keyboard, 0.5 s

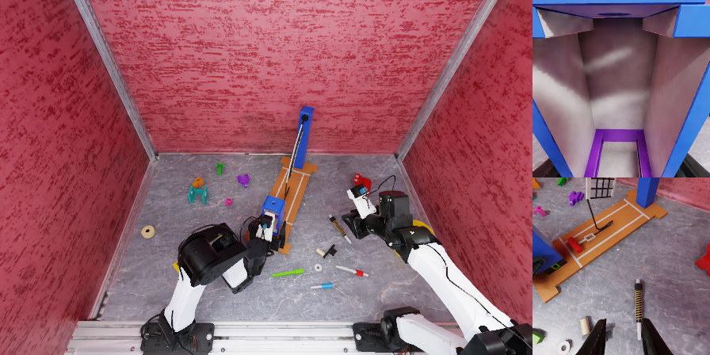R 274 716 436, -36 67 65, 88 0 48, 30. L 32 805 468, 36 8 93, 93 0 -36, 76. Camera 893, 1 77 64, 100 -1 0

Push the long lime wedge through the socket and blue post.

L> a1 r3 s5
